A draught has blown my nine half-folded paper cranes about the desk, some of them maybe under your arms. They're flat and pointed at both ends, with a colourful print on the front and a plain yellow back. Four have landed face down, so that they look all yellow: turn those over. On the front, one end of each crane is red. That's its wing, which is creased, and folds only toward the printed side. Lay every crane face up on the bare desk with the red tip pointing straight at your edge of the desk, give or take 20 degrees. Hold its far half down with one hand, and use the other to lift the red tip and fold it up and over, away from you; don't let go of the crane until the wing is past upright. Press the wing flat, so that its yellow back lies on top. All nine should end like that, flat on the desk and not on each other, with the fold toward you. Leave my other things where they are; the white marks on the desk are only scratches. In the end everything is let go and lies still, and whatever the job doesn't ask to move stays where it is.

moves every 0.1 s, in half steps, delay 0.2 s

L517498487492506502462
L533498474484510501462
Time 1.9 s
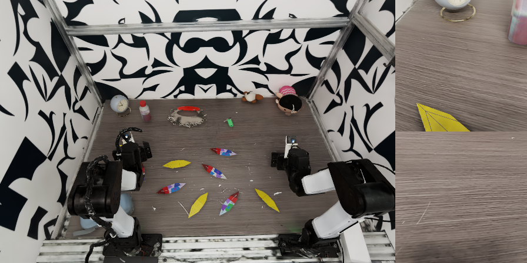C553 R597710377518549585598484489095 L427703382471543585595504530095

L554492456476518503480
L565494443470522505500
L551508444468518507500
L551522438462518508500
L551526434455520510500
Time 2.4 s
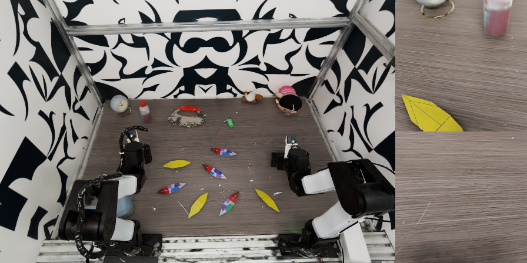C553 R597710377518549585598484489095 L436698377479548585598506521057

L545514446463516510500
L546498448465516510500
L549496446465518510500
L542496450470514509500
L541496446468514509500
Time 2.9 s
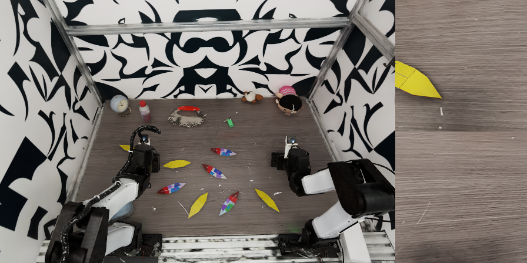C553 R597710377518549585598484489095 L448701367489565575599512504057

L543498442465514510500
L538496450470512509500
L541492446470512509500
L543492442468512509500
L536492448472510509500
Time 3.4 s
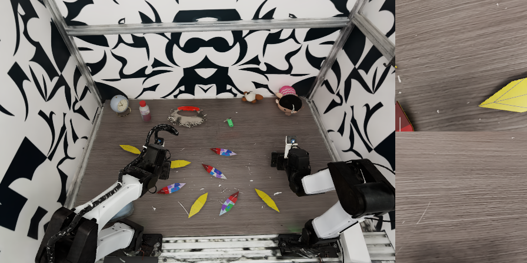C553 R597710377518549585598484489095 L461700357497579561598515486057

L539494446470512509500
L541500438465512510500
L537500446470510509500
L545496442468514509500
L545498438466514508500
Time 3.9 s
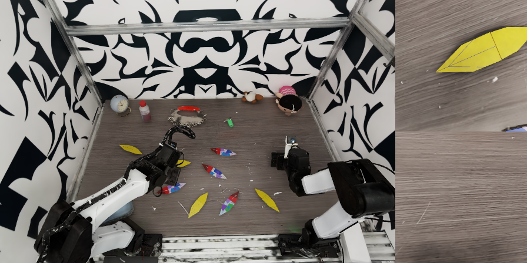C553 R597710377518549585598484489095 L472699348501588547594515470057

L539496446468512507500
L545496440466514506500
L545498434464516508500
L539498442468514509500
L543498438466514508500
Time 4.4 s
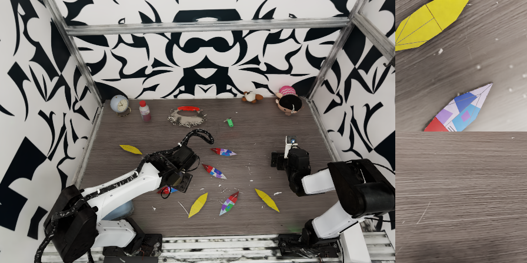C553 R597710377518549585598484489095 L483698339503595531590512457057

L539498438466514508500
L539496442468514509500
L533496445470512509500
L522496451474510509500
L516496457478508509500
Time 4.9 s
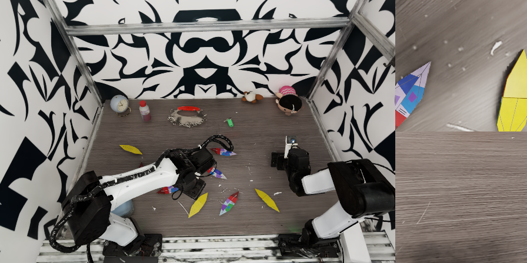C553 R597710377518549585598484489095 L493698331504599516584506446057

L512496463480506509500
L507496468482504509500
L501498474486502509500
L499498476486502507500
L499496476488504507500
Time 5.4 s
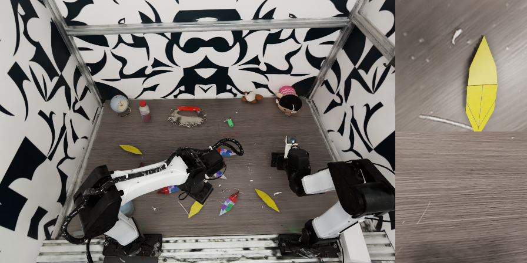C553 R597710377518549585598484489095 L499698326503600506580501441057

L503496476488504507500
L505496476488506507500
L501496480488504507500
L495496484490502508500
L491496486492500508500
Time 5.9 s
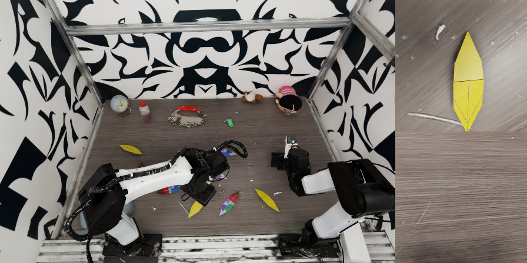C553 R597710377518549585598484489095 L501699324503600502579499438057

L489496487494500508500
L489496487494500508500
L490496490494500508500
L490498490494500508500
L492500494496500506500
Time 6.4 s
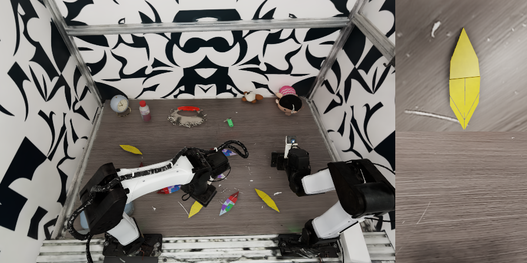C553 R597710377518549585598484489095 L501698323502600501579499438057

L494500494
hold
hold
hold
hold
